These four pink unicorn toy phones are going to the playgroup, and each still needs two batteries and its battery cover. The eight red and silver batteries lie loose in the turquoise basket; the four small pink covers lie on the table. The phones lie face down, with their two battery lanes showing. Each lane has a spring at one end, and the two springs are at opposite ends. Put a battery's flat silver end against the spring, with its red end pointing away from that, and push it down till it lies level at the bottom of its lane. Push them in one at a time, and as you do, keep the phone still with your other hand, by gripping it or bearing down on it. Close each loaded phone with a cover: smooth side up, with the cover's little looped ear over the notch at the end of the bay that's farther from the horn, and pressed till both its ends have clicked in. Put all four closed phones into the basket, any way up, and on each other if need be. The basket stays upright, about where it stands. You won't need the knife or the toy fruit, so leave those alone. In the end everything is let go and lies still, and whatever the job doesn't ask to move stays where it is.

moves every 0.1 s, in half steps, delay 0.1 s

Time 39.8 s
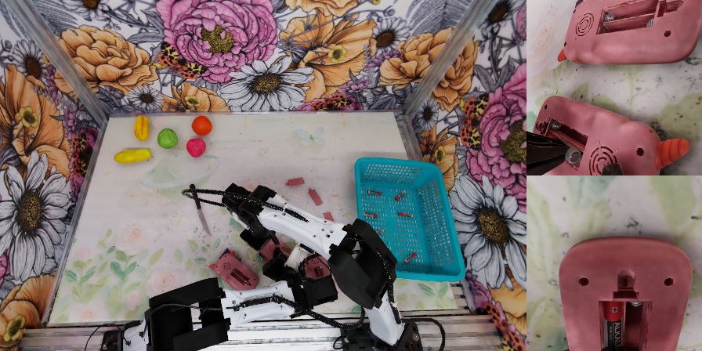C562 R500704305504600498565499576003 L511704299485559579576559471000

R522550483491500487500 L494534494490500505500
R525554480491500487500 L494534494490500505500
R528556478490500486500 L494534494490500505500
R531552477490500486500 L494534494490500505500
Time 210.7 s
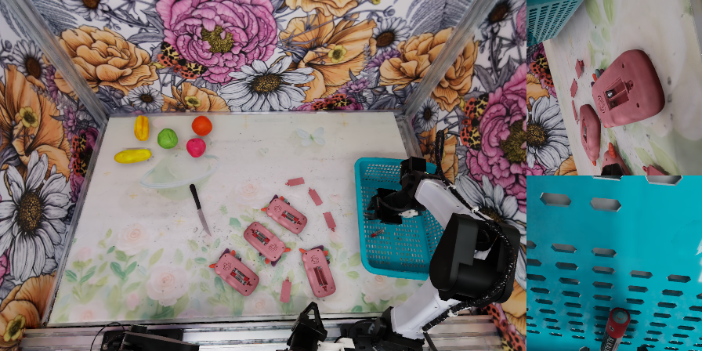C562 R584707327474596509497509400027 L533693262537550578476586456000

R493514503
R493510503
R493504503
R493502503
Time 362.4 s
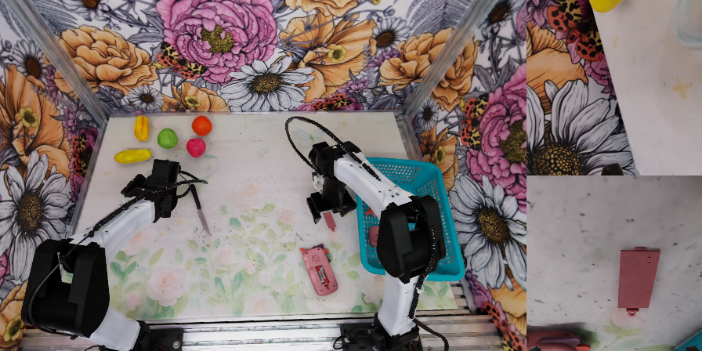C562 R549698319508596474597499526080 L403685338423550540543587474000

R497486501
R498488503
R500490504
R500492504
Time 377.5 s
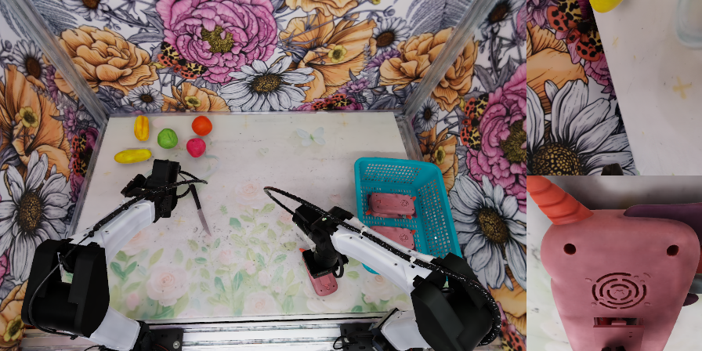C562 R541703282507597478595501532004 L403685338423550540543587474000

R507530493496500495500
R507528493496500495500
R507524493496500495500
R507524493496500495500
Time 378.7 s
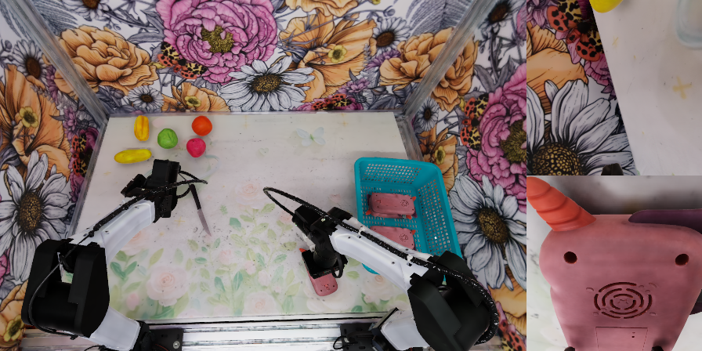C562 R541704282506597477595501532047 L403685338423550540543587474000

R500458504516500505534
R501468503530500509515
R503480502538502510500
R504490500543502511500
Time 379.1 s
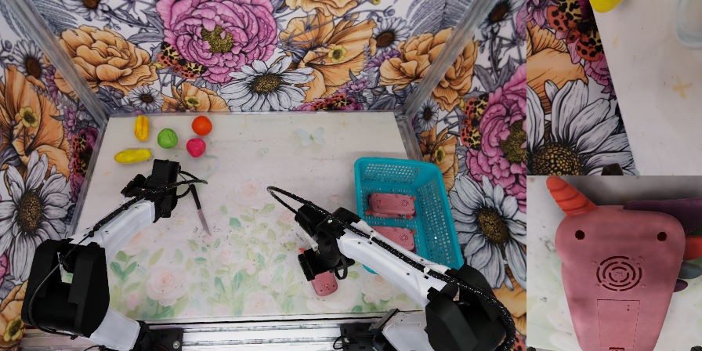C562 R542699281503599487594501533085 L403685338423550540543587474000

R499496509545504512500
R495496516548506514500
R493500519537506512500
R490504520525506509500
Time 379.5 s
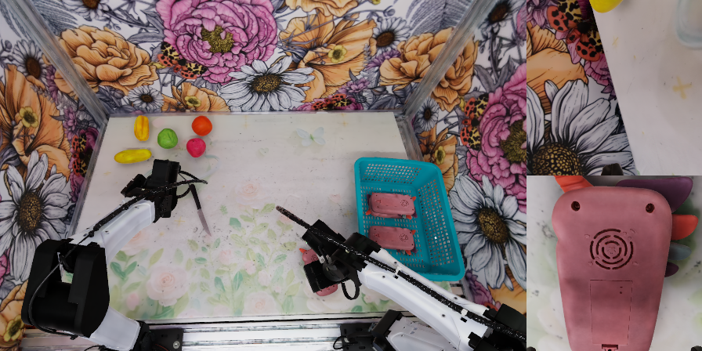C562 R543699279499600503594499534085 L403685338423550540543587474000

R489516521516506505500
R488524519511504505500
R491528513508504503500
R490520512507504504500
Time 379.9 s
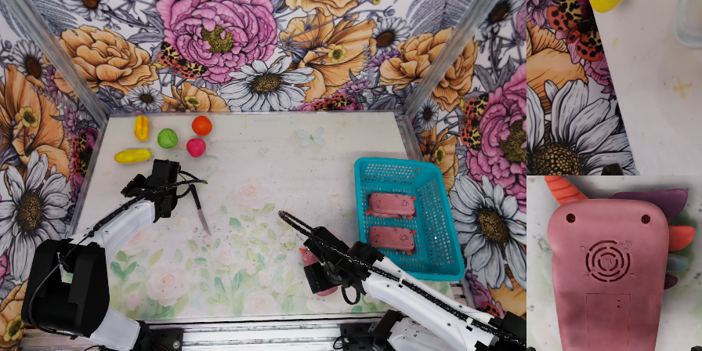C562 R543703280498600509595499532085 L403685338423550540543587474000

R489516514507502504500
R489514514507502504500
R491518511507502504500
R492518509505502503500
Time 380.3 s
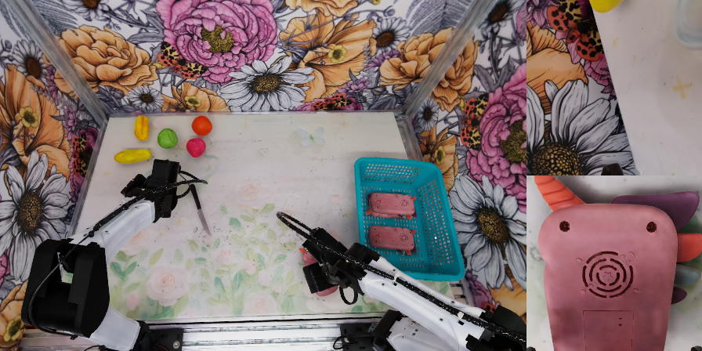C562 R543706281498600510595499532085 L403685338423550540543587474000

R492512509505502503500
R491510511505502503500
R491510511505502503500
R495508508505502503500
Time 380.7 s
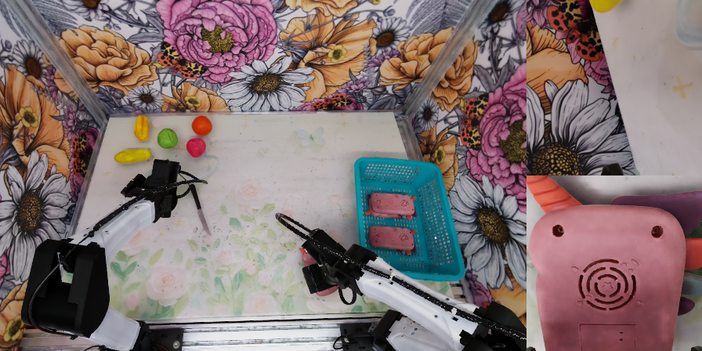C562 R543708281497599510595499532085 L403685338423550540543587474000

R495506508505502503500
R492502509505502503500
R492500509505502503500
R495500508
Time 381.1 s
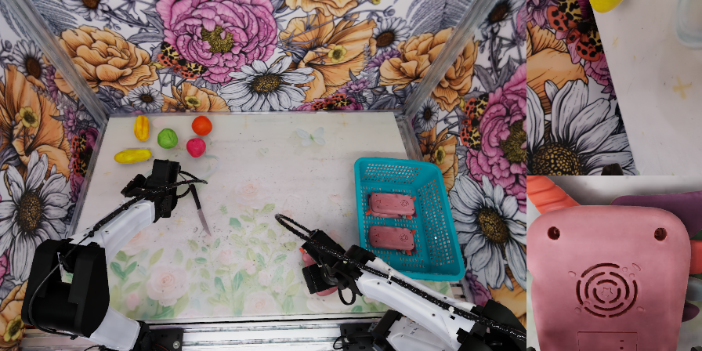C562 R543708281497599510595499532085 L403685338423550540543587474000

R495500508
R496500507
R497500505
hold
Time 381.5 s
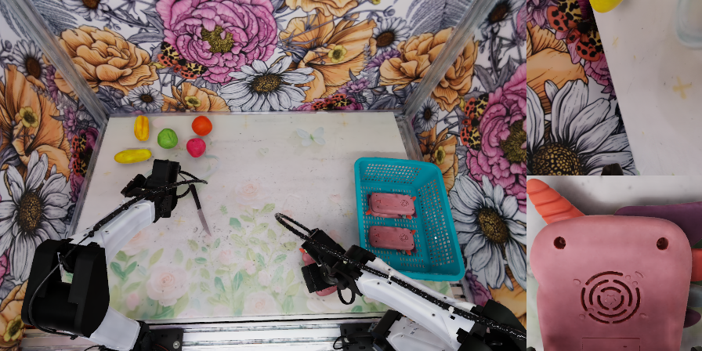C562 R542708282496599512595500532085 L403685338423550540543587474000

hold
hold
hold
hold
R501500498500500500460
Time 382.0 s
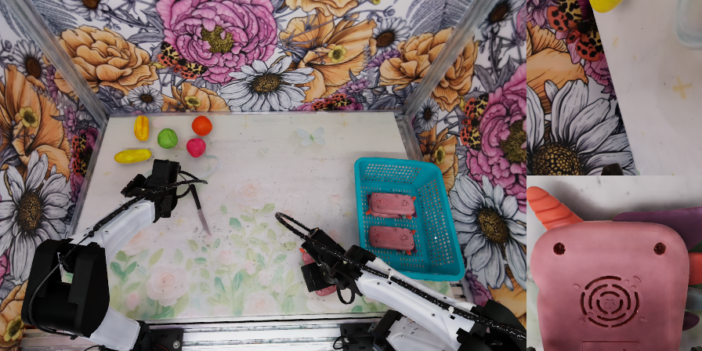C562 R542708282496599512595500531085 L403685338423550540543587474000

R501500498500500500460
R501500498500500500460
R501500498500500500460
R501500498500500500460
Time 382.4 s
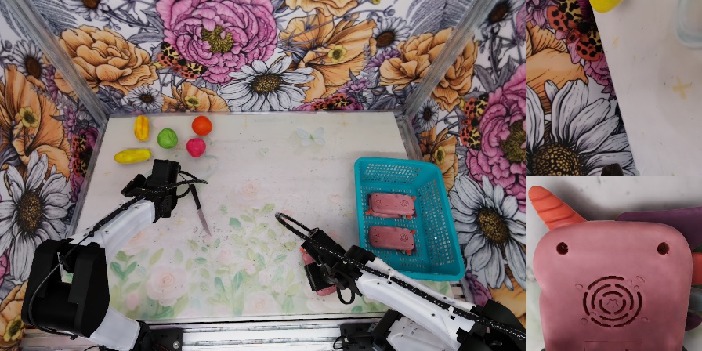C562 R542708282496599512595500531067 L403685338423550540543587474000

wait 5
R501484498
R501470498
R500432500498512499490
R497396505500526500490
R491372511503540502490
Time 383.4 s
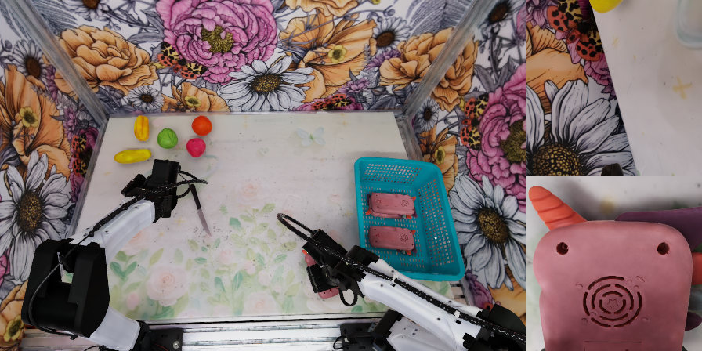C562 R543703281498599511596499527067 L403685338423550540543587474000

R496368507502550501490
R514382497497556498490
R524390496495560497490
R537406502495560497490
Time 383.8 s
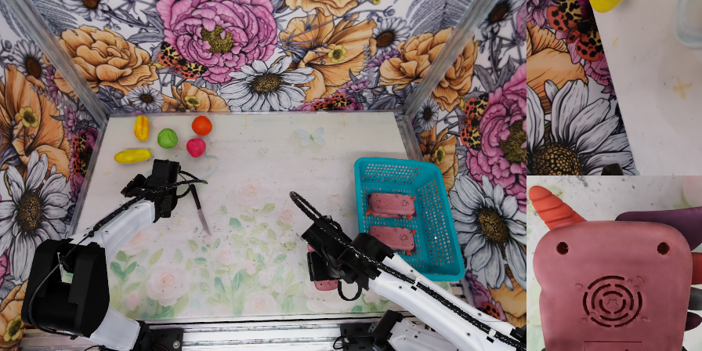C562 R541687283498599513600501507067 L403685338423550540543587474000

R548416510495560497490
R565436520498560496490
R575450527498558496490
R581466533499554497490
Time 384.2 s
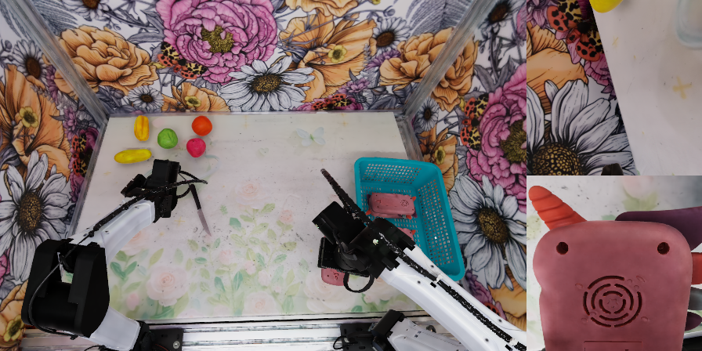C562 R547676286503599511597500477067 L403685338423550540543587474000

R583472537501548498490
R580474542503544499490
R578476545504542500490
R577476547504538500490
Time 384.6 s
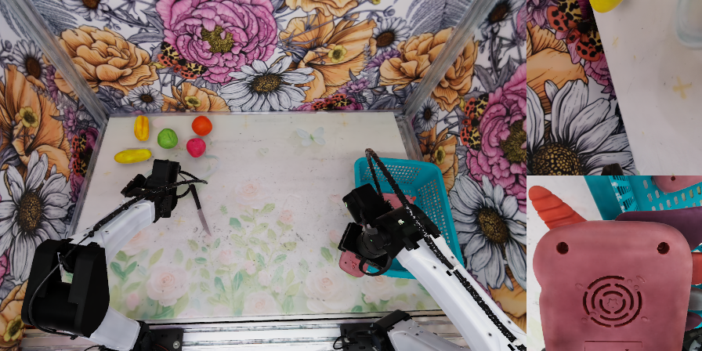C562 R561675291507600507586498449067 L403685338423550540543587474000

R576480548503536499490
R575482550503536499490
R574482552506536499490
R575482553507536500490
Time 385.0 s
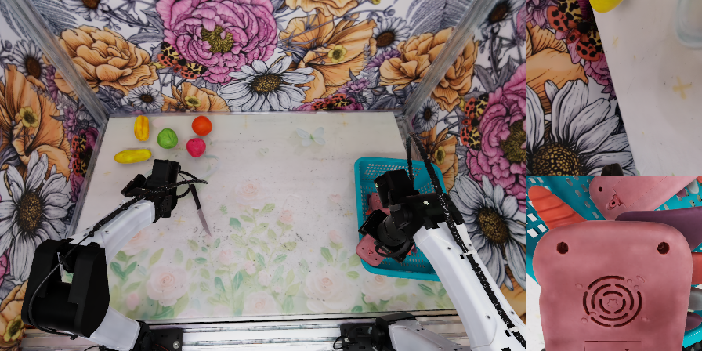C562 R575675297509600504569497428067 L403685338423550540543587474000

R578480557508536498490
R579488558508540498490
R577494558508542498490
R568512550508546495490
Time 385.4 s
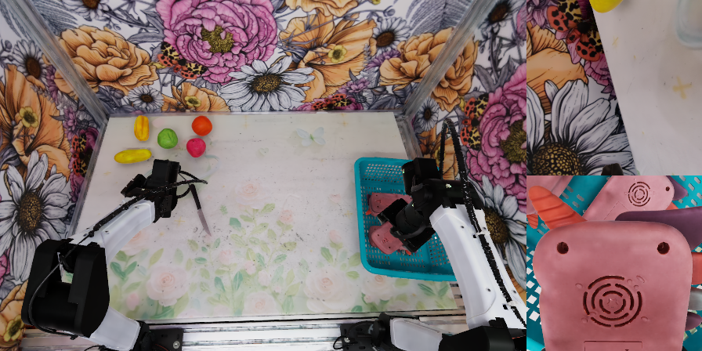C562 R586675302509600502554497416067 L403685338423550540543587474000

R560526548508550495490
R543544540509552494490
R534560532508552495490
R523574520506552494490
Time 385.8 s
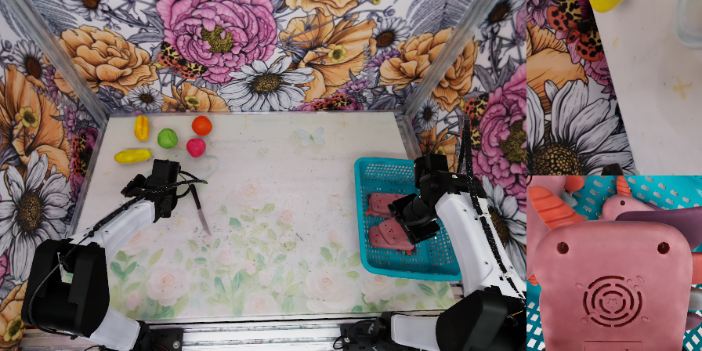C562 R593681307510599500532497405067 L403685338423550540543587474000

R516572515506548494490
R514554519508538495490
R513542520509534494490
R514534519508528495490
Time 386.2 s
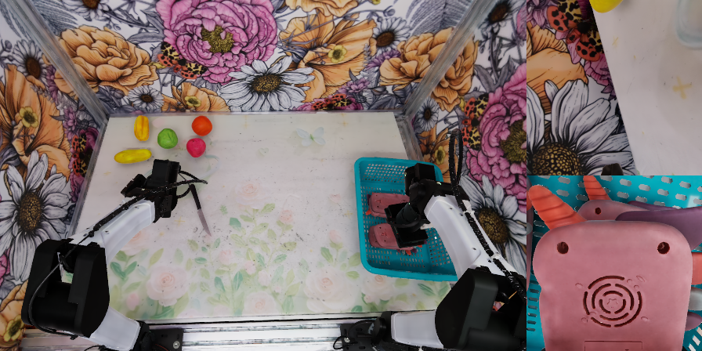C562 R594693307511599497512496401067 L403685338423550540543587474000

R512534515505526496490
R512526510502520497490
R512522510502516497490
R511518509502514497490
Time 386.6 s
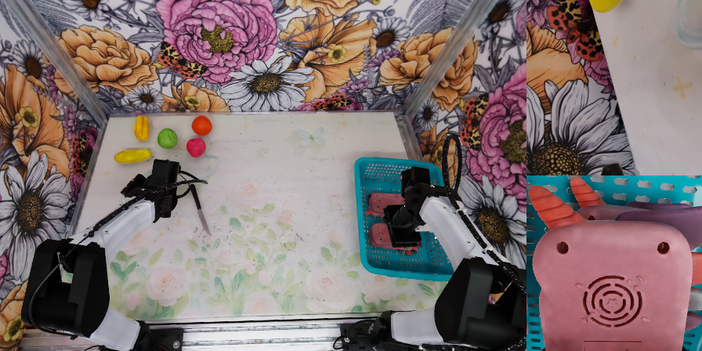C562 R595698308512599498500498400067 L403685338423550540543587474000

R510518506500514496490
R510520504500512496490
R510514504500510496490
R510512504499508497490
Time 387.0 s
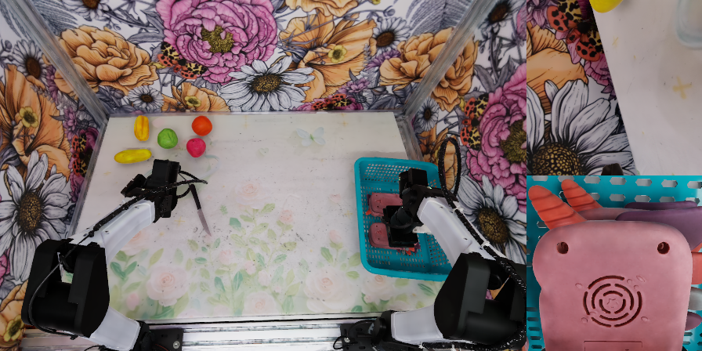C562 R595701308512599498494499400067 L403685338423550540543587474000

R508510505499508497490
R510508504499506497490
R509506501
R509504501
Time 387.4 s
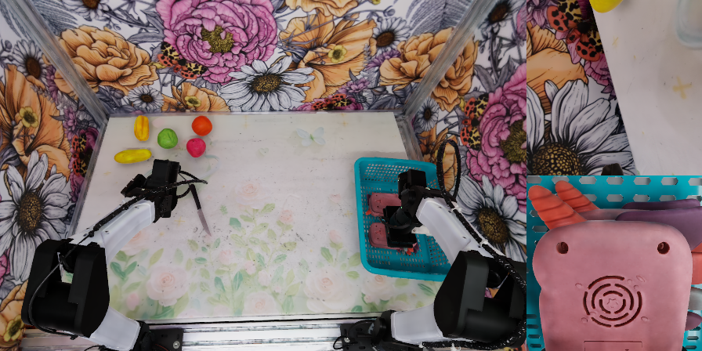C562 R595702309512599498492499400067 L403685338423550540543587474000

R509504501
R507504500
R507504500
R507504500
R506504502
R504504500
R502502501498500499514
R499502502500500500514
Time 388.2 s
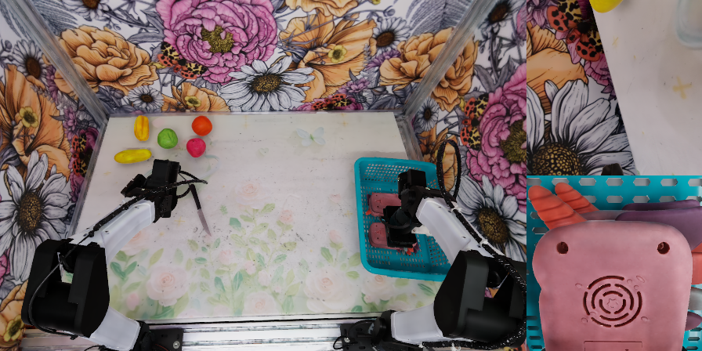C562 R595702309512599498491500400067 L403685338423550540543587474000

R499502502500500500513
R497496501
R498480499
R497464498
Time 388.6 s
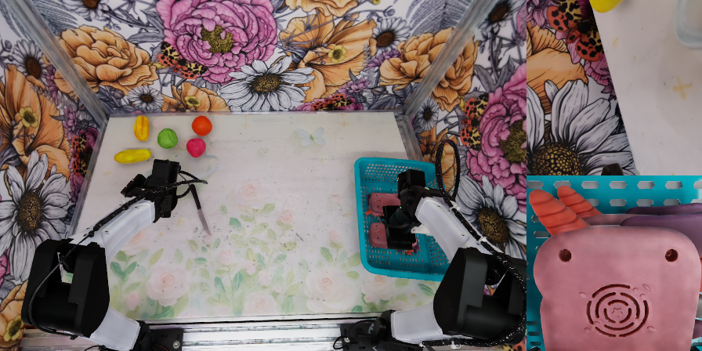C562 R596703310513599498491499400080 L403685338423550540543587474000

R497420498
R499378502
R501344503
R500332493
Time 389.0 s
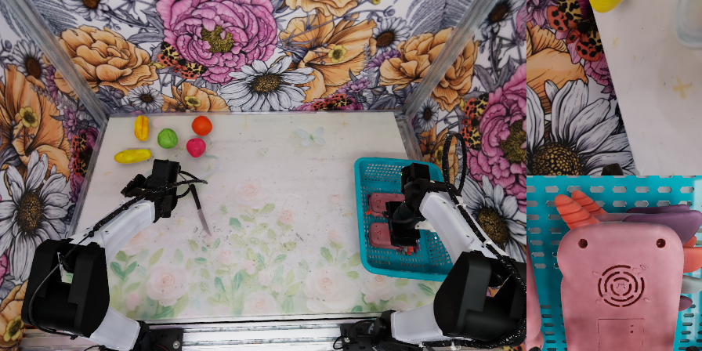C562 R596691312513599500491501400080 L403685338423550540543587474000

R496348476494498501500
R494366468492498502500
R494400465490498501500
R494426465489498502500
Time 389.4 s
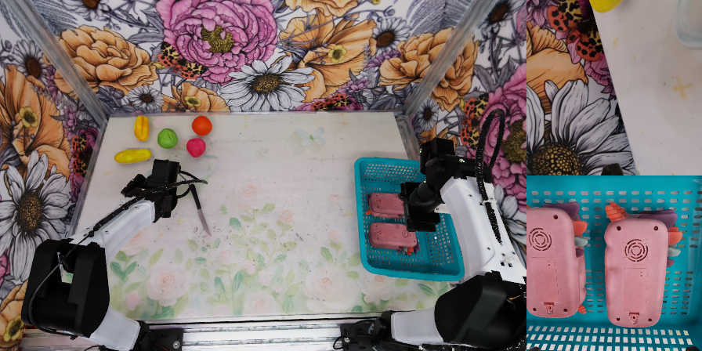C562 R597673314514599502491503400080 L403685338423550540543587474000

R493456467491498504500
R493472474493498503500
R495482482
R496482488
